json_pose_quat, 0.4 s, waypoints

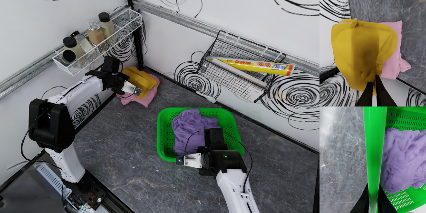R 363 -64 113, 19 12 -98, 81 54 22, 16. L 486 440 141, 59 4 -81, -80 -5 -59, 9. Camera 148 5 766, 44 30 -85, 56 -83 0
{"right": {"position": [0.363, -0.064, 0.113], "rotation": [0.055, 0.470, 0.876, 0.095], "gripper": 0.016}, "left": {"position": [0.486, 0.440, 0.141], "rotation": [0.228, -0.693, 0.650, -0.213], "gripper": 0.009}}

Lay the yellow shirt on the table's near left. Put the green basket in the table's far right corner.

{"right": {"position": [0.364, -0.062, 0.120], "rotation": [0.057, 0.470, 0.874, 0.106], "gripper": 0.000}, "left": {"position": [0.490, 0.442, 0.142], "rotation": [0.233, -0.692, 0.648, -0.217], "gripper": 0.000}}
